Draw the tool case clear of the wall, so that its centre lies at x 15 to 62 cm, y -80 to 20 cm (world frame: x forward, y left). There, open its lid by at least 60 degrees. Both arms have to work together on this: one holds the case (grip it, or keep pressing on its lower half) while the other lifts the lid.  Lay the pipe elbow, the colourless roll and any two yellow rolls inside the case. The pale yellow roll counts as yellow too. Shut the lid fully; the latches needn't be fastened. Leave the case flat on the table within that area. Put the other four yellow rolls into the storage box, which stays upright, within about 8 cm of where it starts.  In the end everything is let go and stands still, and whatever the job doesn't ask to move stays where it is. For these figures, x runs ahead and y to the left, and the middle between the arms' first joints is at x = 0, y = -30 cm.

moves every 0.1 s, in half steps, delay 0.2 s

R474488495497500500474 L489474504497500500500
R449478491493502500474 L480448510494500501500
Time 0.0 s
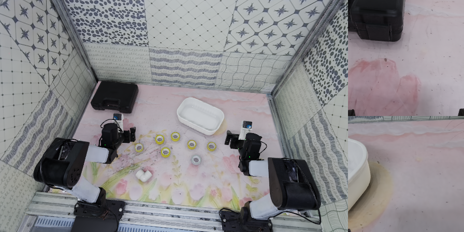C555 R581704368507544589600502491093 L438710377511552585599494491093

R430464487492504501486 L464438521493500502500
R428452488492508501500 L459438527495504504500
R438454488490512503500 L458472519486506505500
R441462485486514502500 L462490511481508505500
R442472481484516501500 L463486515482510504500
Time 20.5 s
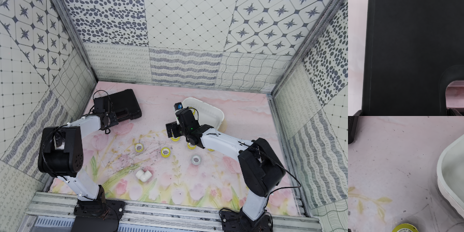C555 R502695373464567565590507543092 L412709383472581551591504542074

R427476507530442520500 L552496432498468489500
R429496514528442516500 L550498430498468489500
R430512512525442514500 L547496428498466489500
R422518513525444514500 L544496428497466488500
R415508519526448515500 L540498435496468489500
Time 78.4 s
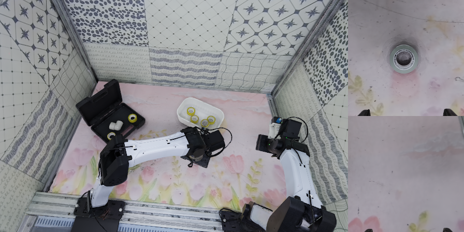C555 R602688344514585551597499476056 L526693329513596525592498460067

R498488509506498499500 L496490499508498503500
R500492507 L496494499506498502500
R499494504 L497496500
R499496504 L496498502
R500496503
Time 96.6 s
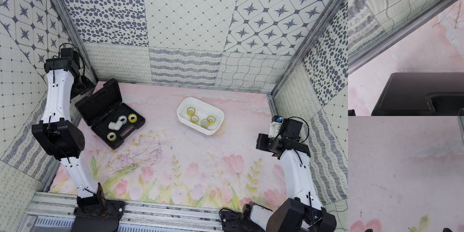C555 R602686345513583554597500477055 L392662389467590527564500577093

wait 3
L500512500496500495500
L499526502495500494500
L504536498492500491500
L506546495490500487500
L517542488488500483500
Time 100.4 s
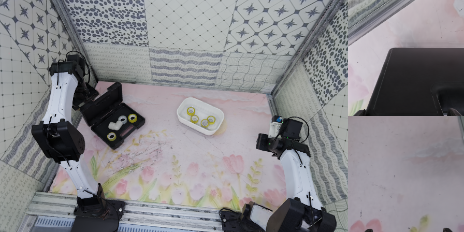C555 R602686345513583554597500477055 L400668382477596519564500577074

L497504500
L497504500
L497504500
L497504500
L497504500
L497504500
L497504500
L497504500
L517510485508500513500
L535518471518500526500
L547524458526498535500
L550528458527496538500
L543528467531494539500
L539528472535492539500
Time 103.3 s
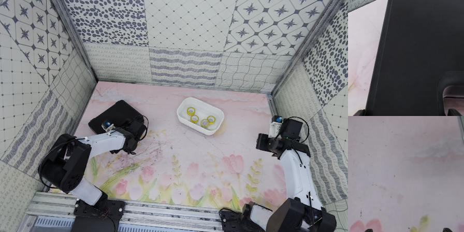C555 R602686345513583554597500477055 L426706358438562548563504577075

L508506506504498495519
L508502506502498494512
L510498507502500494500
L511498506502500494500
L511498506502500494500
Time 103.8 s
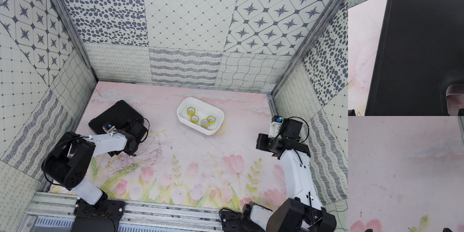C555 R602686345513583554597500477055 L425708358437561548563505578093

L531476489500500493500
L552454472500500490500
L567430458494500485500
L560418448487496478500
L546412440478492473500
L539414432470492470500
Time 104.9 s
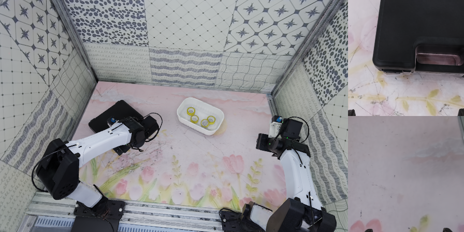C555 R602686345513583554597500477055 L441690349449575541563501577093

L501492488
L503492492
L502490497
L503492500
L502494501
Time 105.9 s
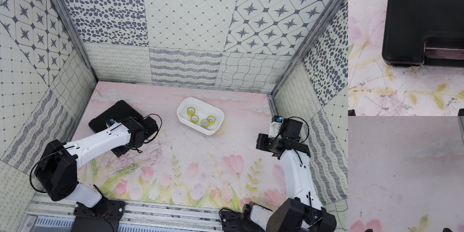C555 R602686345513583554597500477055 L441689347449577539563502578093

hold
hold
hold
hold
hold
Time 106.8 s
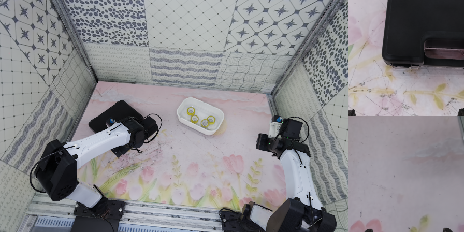C555 R602686345513583554597500477055 L441689347449577539563502578093

done
